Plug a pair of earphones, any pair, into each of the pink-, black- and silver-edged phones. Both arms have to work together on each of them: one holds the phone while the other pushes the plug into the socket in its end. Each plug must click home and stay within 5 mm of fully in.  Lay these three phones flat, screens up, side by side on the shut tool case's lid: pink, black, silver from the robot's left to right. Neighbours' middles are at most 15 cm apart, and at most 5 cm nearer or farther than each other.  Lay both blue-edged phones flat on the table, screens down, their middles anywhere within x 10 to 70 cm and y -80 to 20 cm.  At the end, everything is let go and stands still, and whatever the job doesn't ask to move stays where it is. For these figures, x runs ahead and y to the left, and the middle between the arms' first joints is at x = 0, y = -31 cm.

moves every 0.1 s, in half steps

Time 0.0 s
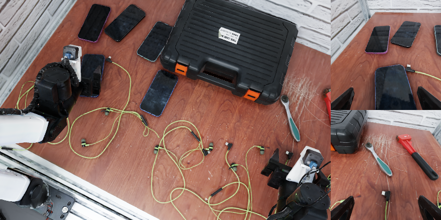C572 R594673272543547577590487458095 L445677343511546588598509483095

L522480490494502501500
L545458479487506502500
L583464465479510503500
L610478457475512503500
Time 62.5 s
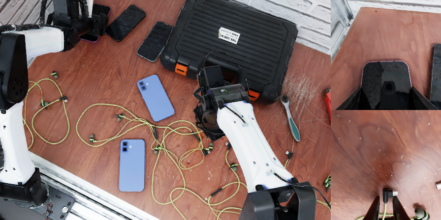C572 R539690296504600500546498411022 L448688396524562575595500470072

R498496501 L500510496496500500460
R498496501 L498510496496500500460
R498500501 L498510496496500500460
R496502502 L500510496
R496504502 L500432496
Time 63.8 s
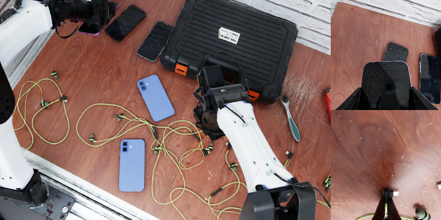C572 R539690296504600500546498411006 L462665381540575552591475467072

R497384499500500500495 L652318442500516420490
R492352506520484495495 L652314442501514418490
R485346510538468491495 L652314437500514416490
R480368500552450484495 L655324435499514414490
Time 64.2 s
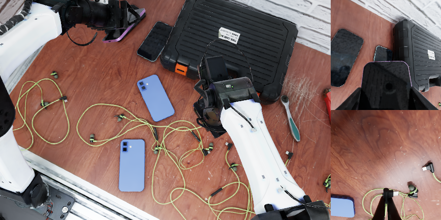C572 R537674296504600507553504415006 L484656367564567537577443471072

R477376517568440481495 L658330436500516411490
R478392537581434479495 L658334436501516409490
R478404557587434479495 L658332436502516406490
R474412567592432479495 L660336435504516401490
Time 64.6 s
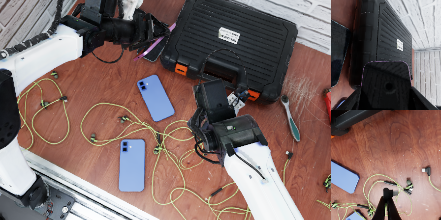C572 R533665292504593536577519440006 L506654352584550523554417484072

R469410574597432481495 L659338434505516398490
R465412576600432482495 L657348434506516395490
R462408578603430484495 L655368435503514395490
R453404578604428486495 L634392441503512403490
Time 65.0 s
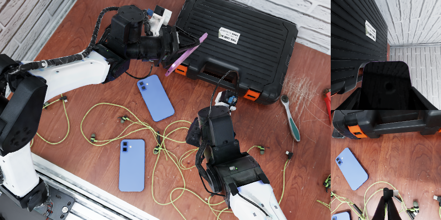C572 R531666295496579561592526472006 L525651342595527515529405492072

R449398575607426487495 L615404443504512410490
R447388571609426488495 L577390461512506423490
R454378566610426490495 L538368486521500437490
R451368561612426489495 L510348506530496446490
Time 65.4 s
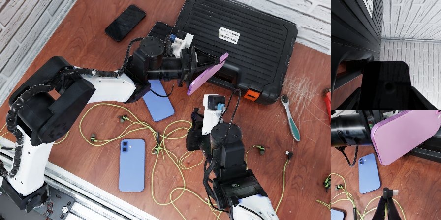C572 R526665300474555580596524515006 L540659331599510507510401505072

R449374551609424488495 L494344520535492452490
R446386536606424485495 L494358520534492460490
R449392524604424486495 L495368518532494465490
R455412512592436488495 L494374516530494466490
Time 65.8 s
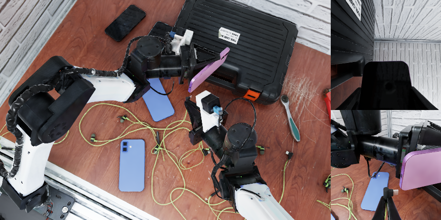C572 R520659307445522580583506556006 L540655332600504509504400503072

R460426508582446490495 L495378513531494468490
R469424506565462493495 L497384508530496470490
R482426504551476496495 L497398504527498474490
R493428503539488499495 L497420499523500478490
